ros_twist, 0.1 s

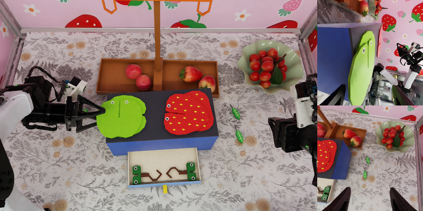R 252 -303 267, 70 12 -71, 18 -98 1, 62. L 306 172 164, 4 -96 -26, 3 -26 97, 72. Camera 5 -6 867, 43 1 -90, 0 -100 -1

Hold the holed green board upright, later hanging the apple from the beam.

right_twist: {linear: {x: 0.000, y: 0.000, z: 0.000}, angular: {x: 0.00, y: 0.00, z: 0.00}}
right_gripper: {position: 0.062}
left_twist: {linear: {x: 0.002, y: 0.002, z: 0.004}, angular: {x: 0.00, y: -0.03, z: 0.00}}
left_gripper: {position: 0.072}
